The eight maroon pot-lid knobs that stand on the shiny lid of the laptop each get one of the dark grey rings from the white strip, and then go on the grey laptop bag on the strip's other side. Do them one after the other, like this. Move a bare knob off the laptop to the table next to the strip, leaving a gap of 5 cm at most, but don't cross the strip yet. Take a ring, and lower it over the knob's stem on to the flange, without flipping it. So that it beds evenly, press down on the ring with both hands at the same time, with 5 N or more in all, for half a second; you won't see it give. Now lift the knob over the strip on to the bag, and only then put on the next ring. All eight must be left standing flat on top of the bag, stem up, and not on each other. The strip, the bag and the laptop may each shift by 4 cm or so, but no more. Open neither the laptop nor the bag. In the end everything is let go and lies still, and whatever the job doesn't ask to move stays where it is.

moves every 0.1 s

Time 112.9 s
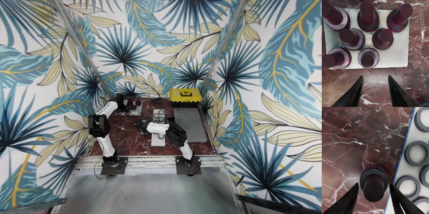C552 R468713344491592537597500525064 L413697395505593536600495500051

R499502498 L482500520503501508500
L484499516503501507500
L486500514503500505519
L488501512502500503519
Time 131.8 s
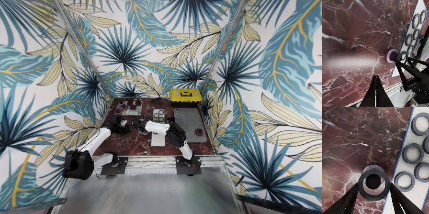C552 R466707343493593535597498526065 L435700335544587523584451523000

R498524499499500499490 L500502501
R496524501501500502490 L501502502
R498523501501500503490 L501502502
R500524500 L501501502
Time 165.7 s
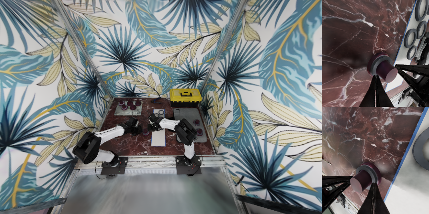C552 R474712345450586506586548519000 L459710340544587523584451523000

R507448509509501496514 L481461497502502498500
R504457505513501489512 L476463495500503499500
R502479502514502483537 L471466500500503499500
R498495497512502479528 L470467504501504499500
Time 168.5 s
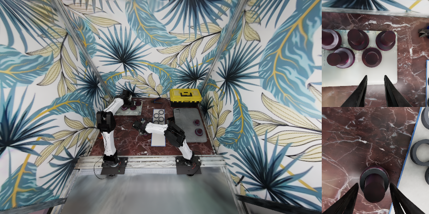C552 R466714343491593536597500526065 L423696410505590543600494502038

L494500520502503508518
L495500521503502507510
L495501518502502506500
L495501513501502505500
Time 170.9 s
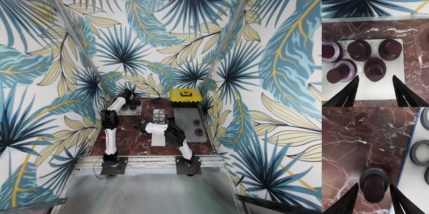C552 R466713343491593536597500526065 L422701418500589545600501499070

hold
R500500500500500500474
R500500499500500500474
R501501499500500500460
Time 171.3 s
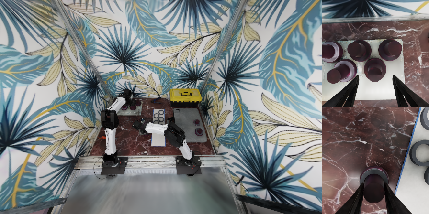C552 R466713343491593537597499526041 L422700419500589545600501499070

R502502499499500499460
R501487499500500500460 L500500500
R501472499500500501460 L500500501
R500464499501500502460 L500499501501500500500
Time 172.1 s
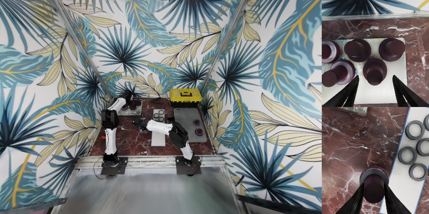C552 R468700345489592538597500526040 L421704418500590545600501499070

R534477513500501502490 L497522498
R537489512500501502490 L497520499
R538495511499501502490 L498518499
R534494512500500503490 L499516499
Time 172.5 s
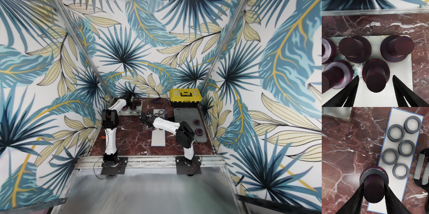C552 R482698349493592538597499522040 L421709419500589545600501499070

R531492512501500504490 L499514499499501500500
R532490514501500505490 L499512497499501500494
R533491514501500505490 L499511496499501500494
R532492513501500504490 L499509495
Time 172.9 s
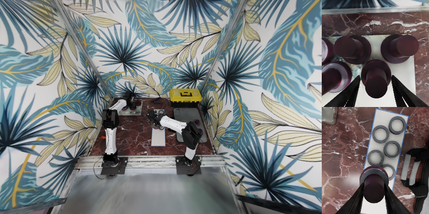C552 R495697354494592538598499519040 L421711419500589545600501499065

R533493513501499504490 L499507495500501500474
R532493513501499504490 L499505494500501500474
R532493513502499504490 L499504494500500500486
R532493514502499504490 L499503493499500500460
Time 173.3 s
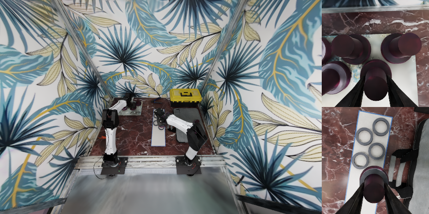C552 R508697359495592538599499516040 L421712419500589545600501499044

R532493514502499504490 L499504492499500500460
R531493514502498504490 L499504491498500500460
R531493514502498503490 L499493492
R532494514502498503490 L499483493499500500490
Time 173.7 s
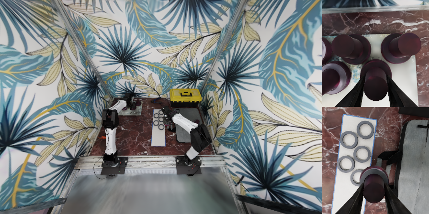C552 R521697364496592538599499513040 L421712418500589545600501499044

R530494513502498503490 L499474494
R532494513502499504490 L503472488
R532493514502498504490 L508470483501499500490
R530493514502498504490 L511471478501498501490
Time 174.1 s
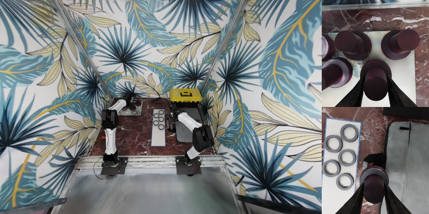C552 R535697369498593538600499510040 L420710416499591542600501500044

R530494517502498503490 L513471476503498500490
R528495519502498503490 L518471477505499500490
R529495523502498503490 L520474478507499499490
R530495524502498503490 L520476480507499499490
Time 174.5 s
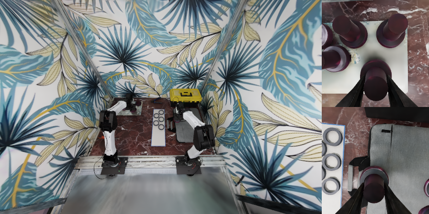C552 R548698373499593537600498507040 L425708407498591541600502500044

R531496523502498503490 L519477480507498499490
R530496520502498503490 L517478480507498499490
R531496519502498504490 L517479478506498499490
R532496519501498504490 L517480477506499499490
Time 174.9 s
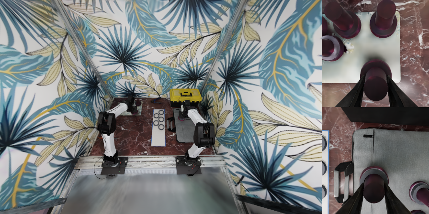C552 R562698378500593537600498504040 L429707400498591542600502500044

R530496518501499504490 L517481478506499499490
R530497518501499503490 L517482477506499499490
R530497517501498503490 L517482476506498499490
R531497517501498504490 L516482477506498499490
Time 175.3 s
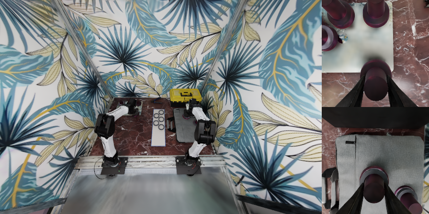C552 R574698383502593537600498501040 L434706392498591542600503500044

R532497517501498504490 L516483476505498498490
R533497517501498504490 L516484475505498498490
R528498516501498504490 L515485476505498499490
R529499517501498503490 L516485473505498499490
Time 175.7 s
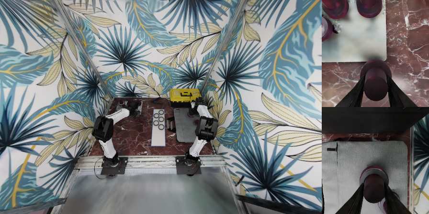C552 R588698388503593537600498498040 L439706384498590543600503500044

R529499518502497503490 L517486471505498499490
R522499515502497504490 L513486476505498499490
R518503515503497503490 L514487473504497499490
R515507516504497503490 L515488470504497499490
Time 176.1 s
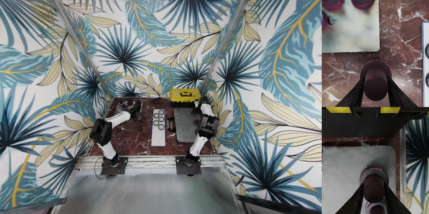C552 R597699391503593537600497498040 L445705376498590543600503500044

R506515511503497503490 L517490462503497499490
R501521506501498504490 L517491458502498500490
R496519503501498504490 L516491459502497500490
R494520501501498504490 L514492460502496500490
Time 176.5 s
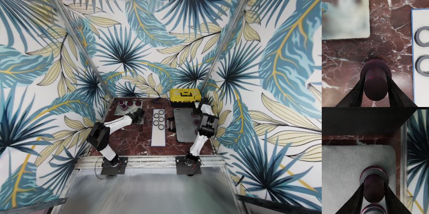C552 R599704392503593537600497499040 L452704364498590544600503498044

R493516501501498504506 L513493459502496500490
R494512501501499504500 L513493459502496500490
R494504503501499504518 L513493460503496500490
R495497504500499504518 L513494461503495500490
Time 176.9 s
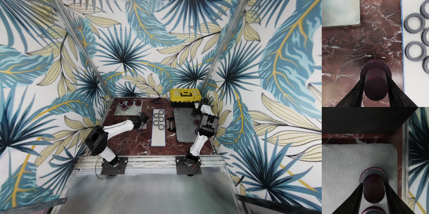C552 R599705392502593537600498499052 L460704353499590544600502498044

R495482503501499504511 L512502466503496500490
R495467503503499503500 L511511470502496500490
R494468502503499503500 L505511479502496501490
R485463498503500502500 L502514487502496500490
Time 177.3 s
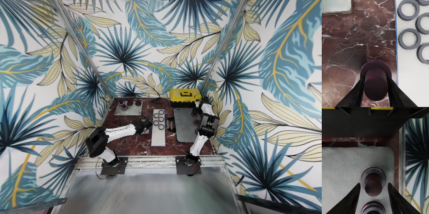C552 R599700392502593537600498499057 L466707344499589545600502498044

R476457495503501502500 L500519492502497500490
R475457496504501501500 L497521493
R466468494504500501500 L497518493
R460484490503499502500 L497512496
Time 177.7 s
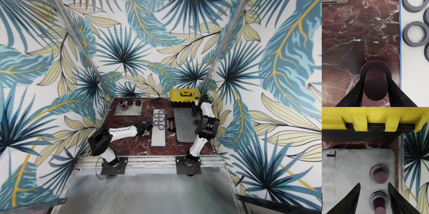C552 R592690391503592540600497500057 L466713343499590544600502500044

R456498485502498502500 L497509497502500501490
R455503484501498502500 L495509496
R456499487503498502500 L494510495
R458494489504499502500 L493510494501500503490
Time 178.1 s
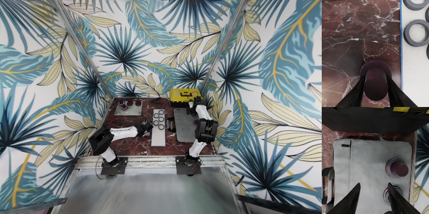C552 R578693384500593537600498505057 L466715343499589545600501500044

R458492489505499502500 L493508494501500503504
R458493488504499502500 L493506494501500503500
R458495488503499502500 L492507493500500504500
R458496487503499502500 L493502495500500503518
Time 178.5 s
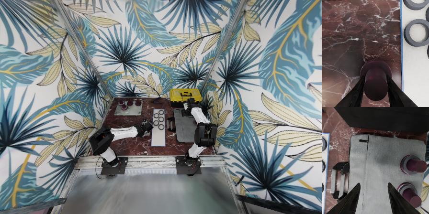C552 R565693379498592538599498510057 L466715343499589545600501500047

R458496487503499503500 L495496496501500503518
R458496486503499503500 L496491497501500502512
R458496487503499503511 L496484496
R458496486503499502511 L496476496
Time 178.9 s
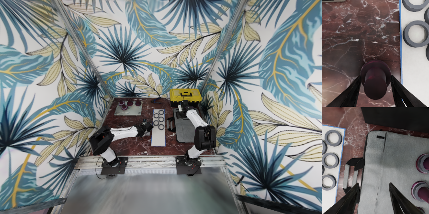C552 R551693374496592538599498515065 L466714343499589545600501500061

R459497486502500502506 L494472494
R459497486502500503510 L494467493
R459497486502500503510 L494465491501500500500
R460497485502500503506 L494465490500501500500
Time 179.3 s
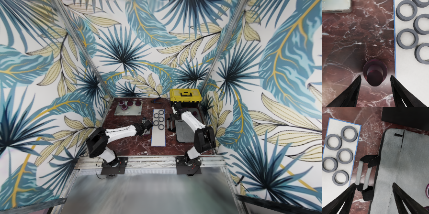C552 R537694369494592538598498520077 L467706343500589546600500500061

R460501486502500502511 L484476486496500496500
R460506487501500502510 L476486482492500492500
R461510487500501502505 L470496478489500489500
R461515488 L466501477487500488500
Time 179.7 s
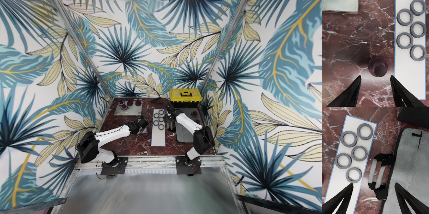C552 R524695364492592539597498525087 L460700341507590543600491503061

R461521489500503502500 L471501476487501487500
R461525489500503502500 L475499477488502486500
R464527490501503503500 L477498477489502485480
R466528491501502503500 L476499476489502485480
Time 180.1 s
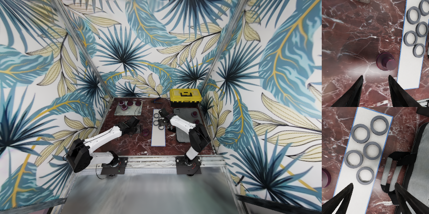C552 R512702359491592538596499527087 L451699338518592535597478509047

R468530491501502504500 L478500475489503485489
R477521495501502503500 L487501478491504489500
R486522499501503503500 L488497480492504487478
R494523502501504502500 L486495482493503486478
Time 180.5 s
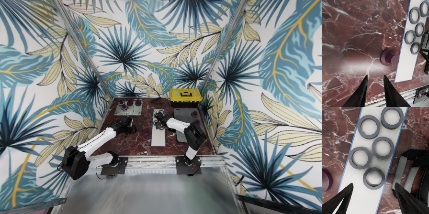C552 R506709357489592538596500527087 L444698336528591529593467513026

R497527501501503501500 L482493483493501485489
R498522499 L491495482495504488500
R497514499 L496499483494504490479
R495508500500501501500 L497502485494503492479
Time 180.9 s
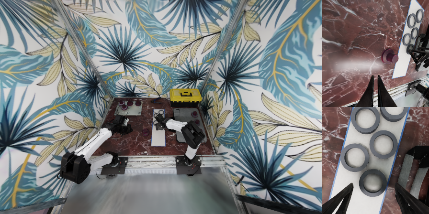C552 R506715357490592538597499526087 L438695336537589528589458517003

R496508499 L494503488495501493494
R497509497 L495504489495501493500
R497508497 L496505489495501494500
R498508496499500501500 L497505489495501494500
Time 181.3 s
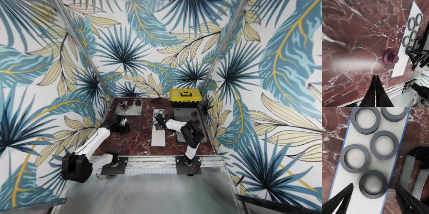C552 R506716358490592538597500526087 L435695336540588527587454521000

R498510495 L497505490495501494500
R498510495498500500500 L498505490496501495500
R498508496 L501504489496502496500
R497507496 L504503488497503496500
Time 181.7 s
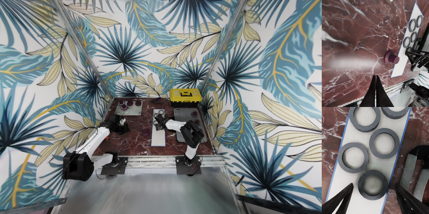C552 R506717357491592538597499526087 L433696336541587526585453523000

R497505496 L504503488497503497500
R497505496 L504503489497502497500
R497505496 L504503489497502497500
R498505497 L503503491498501498500
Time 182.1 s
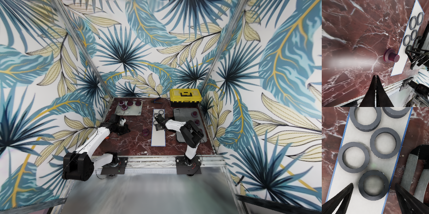C552 R506717357491592538597499526087 L434697335543587523585452523000

R499504497 L502501493
R499502498 L501499497
R499501499 L501498500
hold
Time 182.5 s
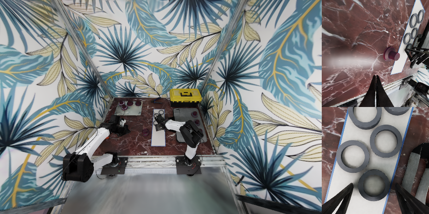C552 R506718356491592537597499525087 L434697333544587523584451523000

hold
hold
R499501499499499500477
R500501499499499500477
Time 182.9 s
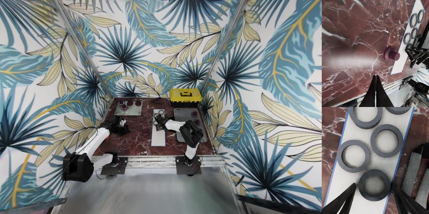C552 R505718356490592537597500526071 L434697333544587523584451523000

R501502499499500500460
R502502498499500499460
R501487499500500500460
R500472500501500501460
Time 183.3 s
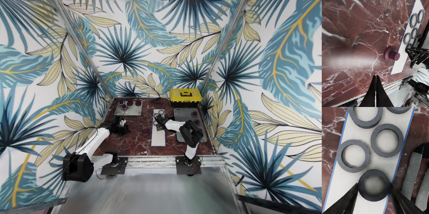C552 R506718356491593536597500526065 L434697333544587523584451523000

R500469500501500501460
R494458500502501501490
R489453500503502501490
R480461495502502500490
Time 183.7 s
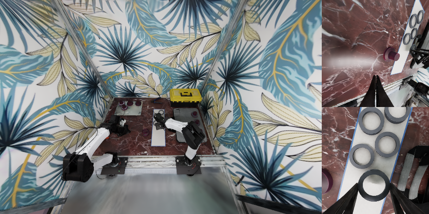C552 R502710355489593536597501526065 L434697334544587523584451523000

R477471492501503498490
R474478490500503497490
R472482490500504497490
R471487490501504496490
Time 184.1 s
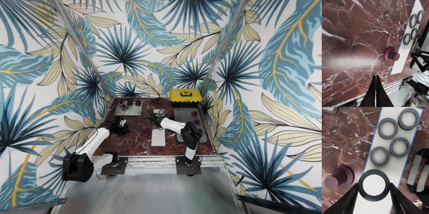C552 R491703351488593535596502527065 L434697334544587523584451523000

R471488490501504497490
R471489490502504497490
R471489491502504497490
R470490492502504497490 L500503500
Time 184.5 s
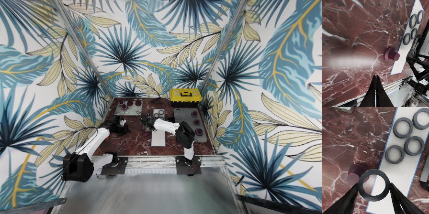C552 R478702346489593535596501527065 L434697334544587523584451523000

R471492493502504498490 L501506500
R483493496503504498490 L501506500
R487494497503503498490 L501505502
R489493499503503498490 L502504503
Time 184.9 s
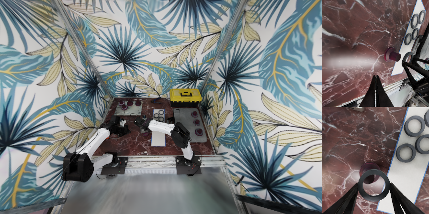C552 R470702343489593535596501527065 L434698334544587524584451523000

R485492501503502498490 L502504503
R489492502503502498490 L502505501
R496497503503502498490 L502504501
R503501504503502498490 L502504501
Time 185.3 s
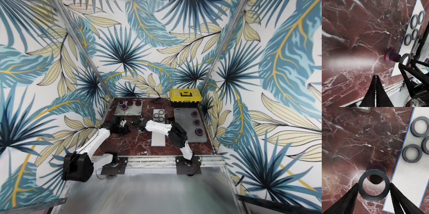C552 R465701342488593535596502526065 L435699334544586524584451523000

R504504505503502498490 L502503502
R504507505503501498490 L501503502
R504508505503501497490 L501503501
R504507505503501497490 L501502501
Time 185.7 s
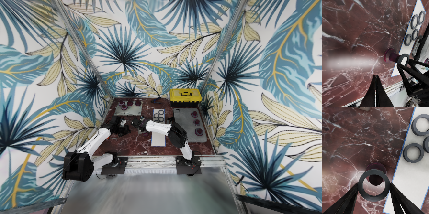C552 R465703342489593535596502526065 L435699334544586524584451523000

R504506506503501498490 L501502500
R504505506502500498490 L501502500
R504503506 L501502500
R504501506
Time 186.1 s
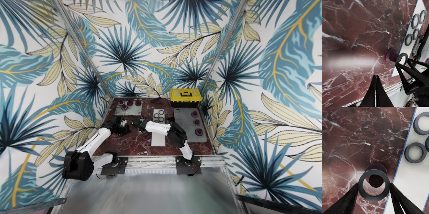C552 R465705342489593535596502526065 L435700334544587523584451523000

R504500505
R504500505
R505500505
R505500505
R505500505
R504500504
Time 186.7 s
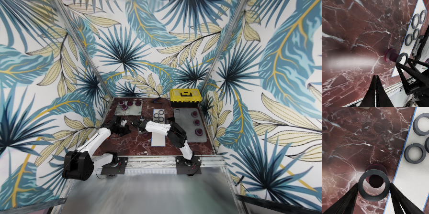C552 R465705342489593535596501526065 L435700335544587523584451523000

R503500502
R502501501
hold
hold
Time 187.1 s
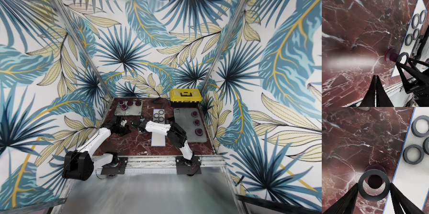C552 R465705343490593537596500527065 L435700335544587523584451523000

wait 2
R503503499499500499490 L500501500
R504507499499501498490
R504510499498501497490 L500502500
R504511499498501497490 L500502500
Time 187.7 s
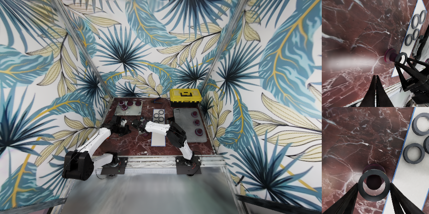C552 R466707342492593536596498527065 L435700335544587524584451523000

R502512500 L501503500
R500511501499501499490 L501503499
R498515502500501501490 L501503499
R495518504501500503490 L500503500
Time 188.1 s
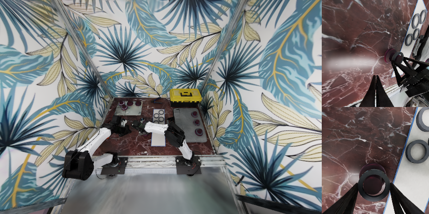C552 R467712342495594534596496527065 L435700335544587524584451523000

R496518504502500504490 L501503500
R496516504502500504490 L501504500
R496512503501501504504 L501503499
R496509503 L500503500
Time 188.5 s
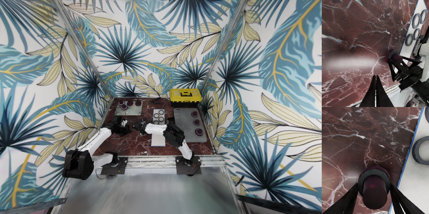C552 R467716342493593536596497527065 L436701335544587523584451523000

R499504502500501501514 L500503500
R501502501499501500511 L500503500
R500487501499501501512 L501503499
R498470503500501503505 L501503499
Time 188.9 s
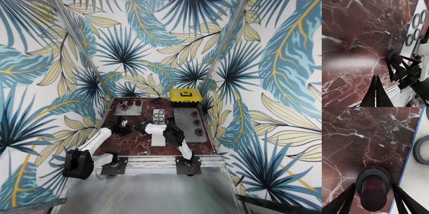C552 R468717342494594535596496527079 L436701335544587524584451523000

R496462504501501504500 L500503500
R491452504501500507500 L500503500
R490445502501500508500 L500503500
R491450501497499514482 L500503499
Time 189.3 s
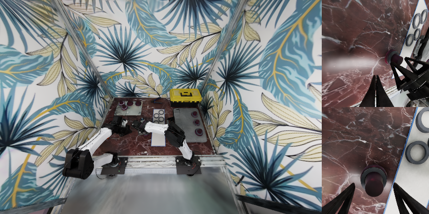C552 R466709343493593535596497527076 L436702335544587524584451523000

R492459500493498520482 L500503499
R500471500490497523463 L500503500
R504479501489496524472 L500502501
R504484501489495526460 L506504504500499500500
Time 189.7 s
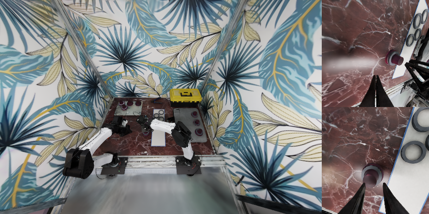C552 R471705344480594527596513525029 L436702336544587523584451523000

R501483502489494527473 L511505506501498500500
R499484503490493528478 L522504511502498499500
R496484504491493529491 L528503515503497499500
R494488501492494528500 L534502520504497499500
